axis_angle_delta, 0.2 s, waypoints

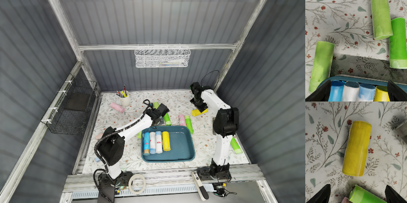R 441 -305 126, 18 -32 -93, -89 -45 -1, 81. L 328 59 142, 49 2 -87, 14 -99 5, 77. Camera -124 90 908, 63 -4 -77, -6 -100 0

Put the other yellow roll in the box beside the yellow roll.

right position: 2.2 -2.8 -0.7; rotation: -0.04 0.00 -1.00 10.9; gripper: 8.1
left position: 0.0 0.0 0.0; rotation: 0.21 -0.30 -0.93 0.1; gripper: 7.8
